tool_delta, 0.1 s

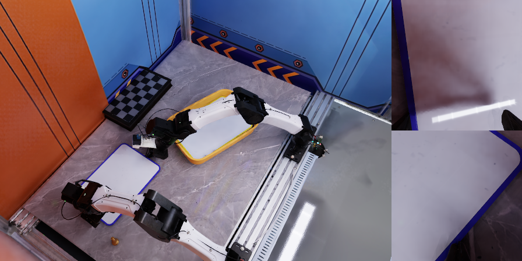R -207 1161 671, -62 78 -9, -13 1 99, 0. L -352 1151 446, -8 95 30, 58 -20 79, 88. Camera 1175, -1 83 56, 100 1 0

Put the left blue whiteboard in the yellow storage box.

R474492513502493500500 L504538474485499501501
